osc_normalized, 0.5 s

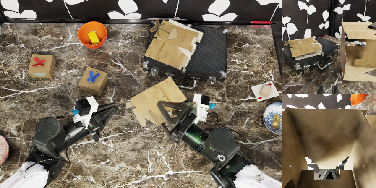R 266 -45 210, 64 77 -3, -3 -2 -100, 83. L 280 94 200, 57 -82 -5, -82 -57 3, 10. Camera -1 -3 939, 40 2 -92, 1 -100 -2

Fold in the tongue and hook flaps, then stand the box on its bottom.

[0.001, 0.001, 0.005, 0.002, -0.002, 0.000, -0.73, 0.132, -0.220, 0.007, -0.006, 0.008, 0.003, 0.78]
